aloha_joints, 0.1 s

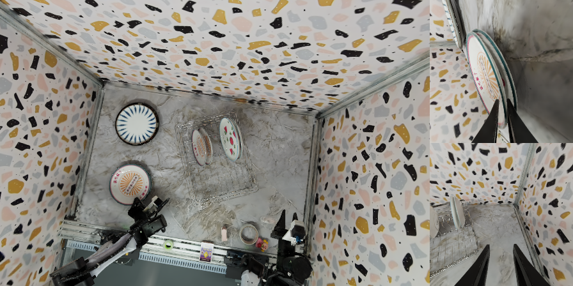R joints -23 46 50 -28 -16 -9, 282 -378 296, 92 -10 -38, -10 -99 4, 36. L joints -53 82 24 -37 -52 -2, 197 262 35, 62 50 -61, -49 -36 -79, 13. Camera 399 -89 1119, 12 2 -99, 16 -99 0
[-0.933, 1.424, 0.425, -0.642, -0.909, -0.041, 0.14, -0.397, 0.803, 0.879, -0.495, -0.273, -0.151, 0.38]

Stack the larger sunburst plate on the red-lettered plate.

[-1.000, 1.430, 0.462, -0.752, -0.869, -0.145, 0.14, -0.397, 0.803, 0.879, -0.495, -0.273, -0.151, 0.39]
